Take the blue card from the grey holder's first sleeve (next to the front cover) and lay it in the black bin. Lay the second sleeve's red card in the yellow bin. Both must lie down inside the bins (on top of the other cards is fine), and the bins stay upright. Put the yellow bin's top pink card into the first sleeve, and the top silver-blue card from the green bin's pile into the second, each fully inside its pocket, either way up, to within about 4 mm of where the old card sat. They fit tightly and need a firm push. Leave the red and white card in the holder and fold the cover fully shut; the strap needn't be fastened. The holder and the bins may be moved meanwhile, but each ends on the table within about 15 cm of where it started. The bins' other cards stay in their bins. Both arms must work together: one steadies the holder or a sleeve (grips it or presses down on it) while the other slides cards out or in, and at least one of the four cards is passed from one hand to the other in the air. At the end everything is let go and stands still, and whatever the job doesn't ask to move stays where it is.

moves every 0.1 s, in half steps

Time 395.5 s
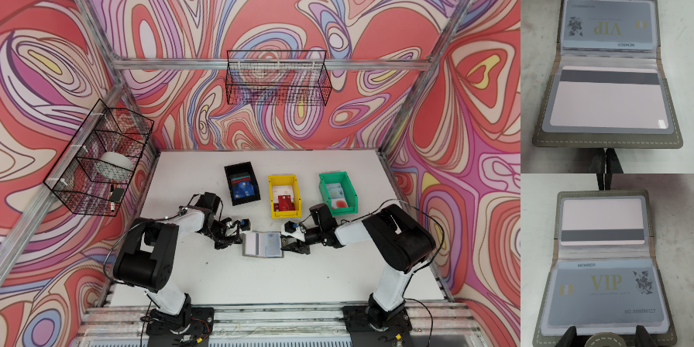C550 R523717342414551501501501600042 L484713342564576499504496400000

R503508497 L560448499505508439500
R503508497 L574442499507510438500
R503508497 L591444499507512447500
R503508495 L603448500508514452500
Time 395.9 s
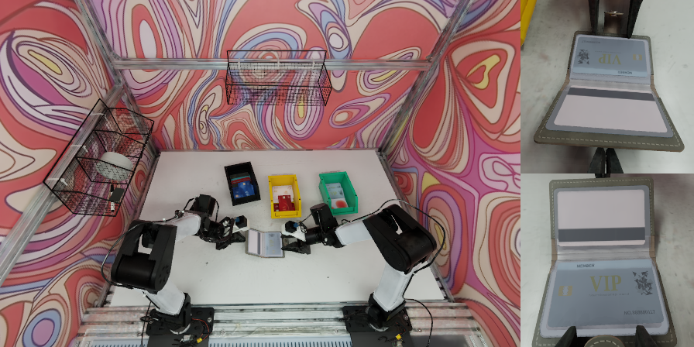C550 R523717342414552501502501600042 L490708342579562500504496400000

R499508496 L611462498507514465500
R499508496 L584486507504504483500
R524490496 L563510521500494494500
R547472496 L558524524499492498500
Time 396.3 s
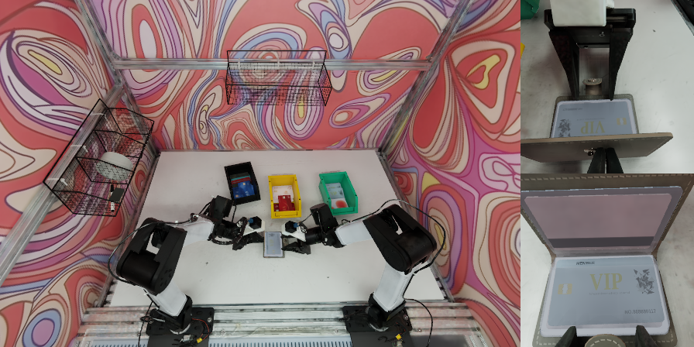C550 R524717342415553500502502600042 L505705339586551495495497400000

R546470494 L539526521500492500500
R555456498501498498500 L529530525503490503500
R554438502511494501500 L526530528505488505500
R558424510515494502500 L530534527508490506500
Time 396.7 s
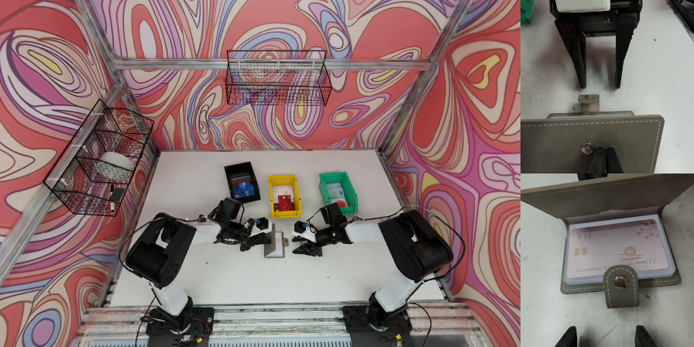C550 R535715339420560498506510599042 L511707339587549493495495400000

R539424515519492508500 L523534525508490506500
R527428516519490510500 L511532528507488513500
R522434513517490510500 L504530530508488514500
R521434515518490512500 L503528528508488516500
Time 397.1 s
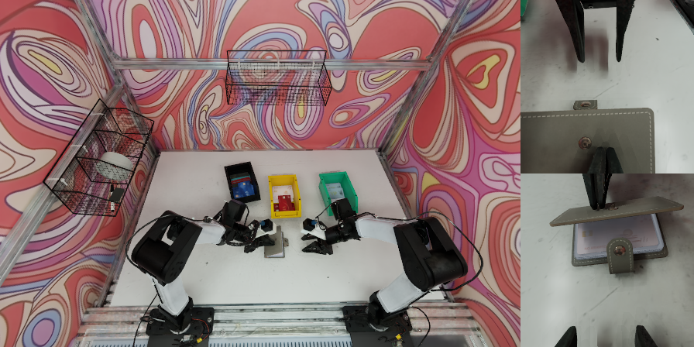C550 R542711339422563497506511599042 L514709339586550493495495400000

R515432519522492513500 L503528528508490516500
R509434520522492515500 L504526530508490516500
R505438519521492515500 L502524531508490516500
R502438524521492517500 L502522532508490514500
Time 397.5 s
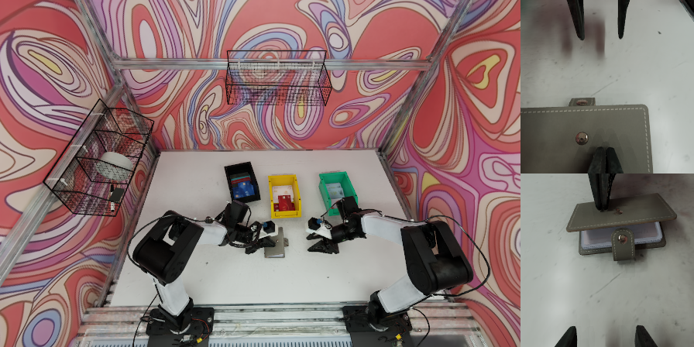C550 R546709338423564496505511599042 L514710338584553493495495400000

R501440527523494517500 L502520532508490514500
R501440527523494517500 L502520532508490514500
R500438525523494517500 L502520532508490514500
R495440528523494517500 L500520533507492513500
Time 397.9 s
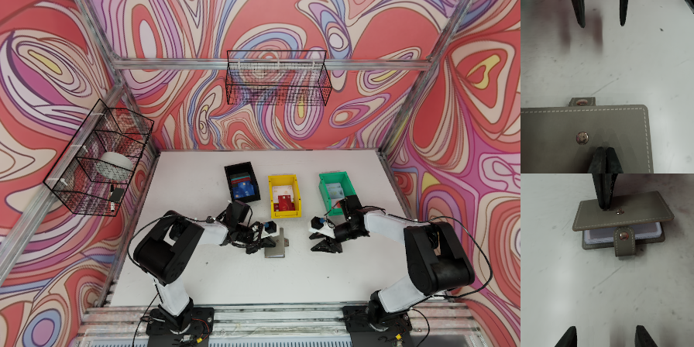C550 R549707338424564495504512599042 L515711338583555493496495400000

R491444529523496519500 L500518533507492513500
R487448528523496519500 L500518533509492510500
R487450530523496519500 L500518531509492510500
R487450530523496519500 L500518531509492510500
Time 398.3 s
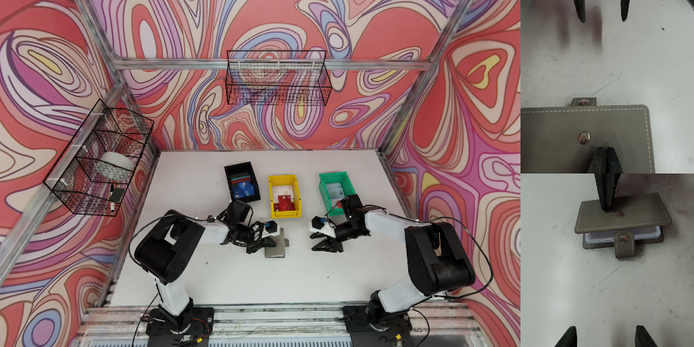C550 R549706338424564495503510599042 L515711339583556493496494400000

R487450530523498519500 L497516530509492510500
R486454526519498518500 L496514524508492508500
R487466520514498513500 L494512518506494507500
R491482513508498508500 L493512514506494507500
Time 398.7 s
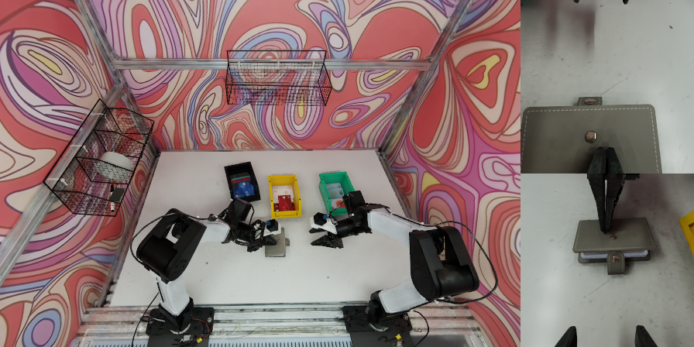C550 R548701341420560500502503600042 L516712340582557495497496400000

R495494505503500505500 L495512512505494505500
L494510510505496505500
L494510508503496505500
R501504498 L493510506502496506500
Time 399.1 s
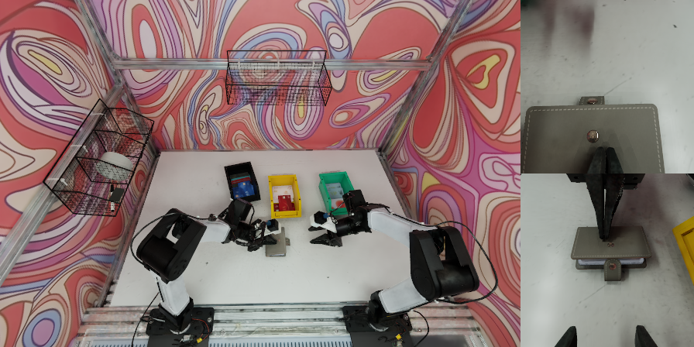C550 R547700342418558501501501600042 L516712341582557496497497400000

R503506495 L495510503
R503506495 L495510503
R503506495 L495510503
R501506496 L495510503
R501506496 L495510503
R501504496 L493510506
R501504498 L493510506
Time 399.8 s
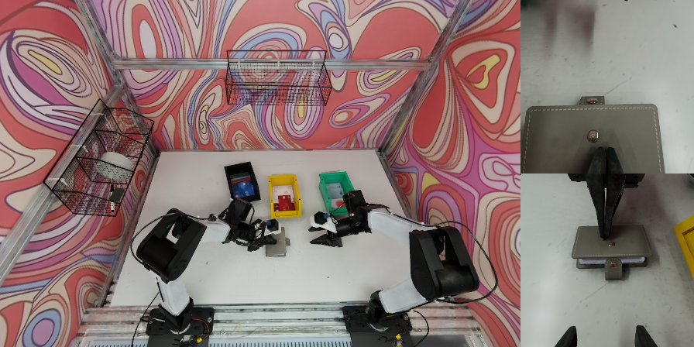C550 R547700341418558501502501600042 L516712341582557496497497400000

L493510506
L495510503
R478520504500498508500 L495510503
R456540507499498521500 L495510503
R454542508499498521500 L495510503
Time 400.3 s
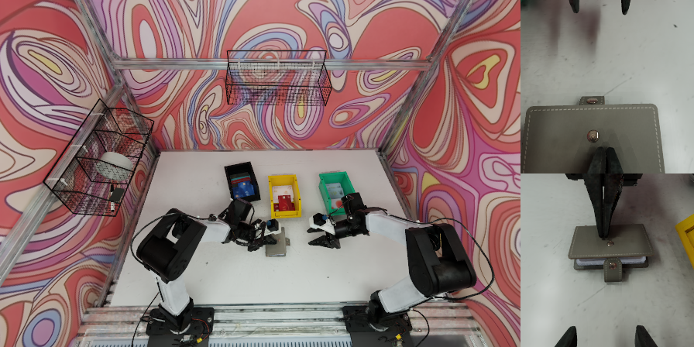C550 R545705341417555500502503600042 L516712341582557496497497400000

R441544513501496529500 L493510504
R434532523509498533500 L493510504
R440526524508498531500 L493510504
R442514521508498525500 L495510503
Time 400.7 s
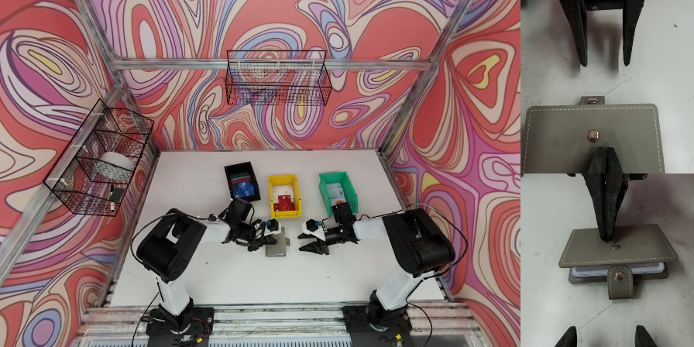C550 R538714341411546499502507600042 L516712341582557496497497400000

R443498525512498522500 L495510503
R454492520512498515500 L495510503
R458496513507498511500 L495510503
R461496510506500507500 L495510503
